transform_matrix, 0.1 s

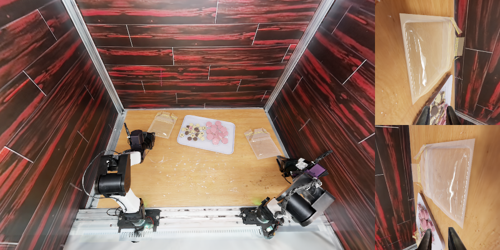R 261 -454 92, 88 11 -47, -46 -9 -88, 16. L 437 273 91, 85 -25 -47, 45 -12 88, 15. Camera -120 70 885, 62 -1 -78, -2 -100 0
right matrix: 0.141 -0.461 0.876 0.261 -0.990 -0.089 0.113 -0.454 0.026 -0.883 -0.468 0.092; gripper: 0.016
left matrix: 0.277 0.452 0.848 0.437 0.961 -0.117 -0.252 0.273 -0.015 0.884 -0.467 0.091; gripper: 0.015

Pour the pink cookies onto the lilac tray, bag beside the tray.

right matrix: 0.158 -0.459 0.874 0.258 -0.987 -0.063 0.145 -0.446 -0.011 -0.886 -0.463 0.093
left matrix: 0.277 0.451 0.849 0.437 0.961 -0.116 -0.252 0.273 -0.015 0.885 -0.465 0.091; gripper: 0.016
